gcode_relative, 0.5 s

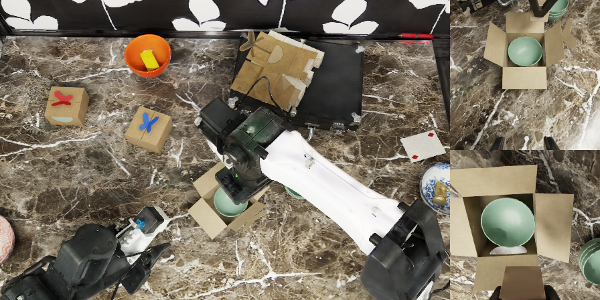R 277 -25 134, 5 4 -100, 61 -79 0, 28. L 168 131 156, 50 -57 -65, -75 -66 0, 30. Camera -1 -3 939, 40 2 -92, 1 -100 -2

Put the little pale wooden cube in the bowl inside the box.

T1 G91 G1 X-4.7 Y14.6 Z0.4 A0.1 B-0.1 C2.3 S23.0
T2 G91 G1 X0.0 Y0.0 Z0.0 A0.0 B0.0 C0.0 S29.9
